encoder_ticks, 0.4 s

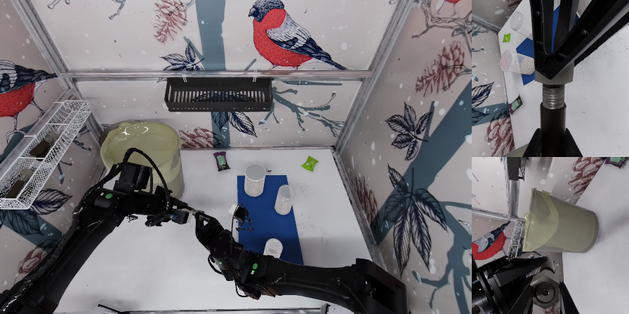R joints 69 85 50 23 36 82, 252 67 254, 83 53 -17, -1 -29 -96, 26. L joints -15 77 71 -51 33 95, 292 130 240, 30 -64 -71, -77 28 -58, 21. Camera -83 -33 894, 67 0 -75, 0 -100 0
2831,3020,2617,2309,2457,2982,26,1873,2919,2855,1464,2424,3123,21

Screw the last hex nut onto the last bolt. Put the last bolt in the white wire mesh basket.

2828,3014,2618,2306,2451,3055,0,1871,2913,2854,1484,2424,3130,0
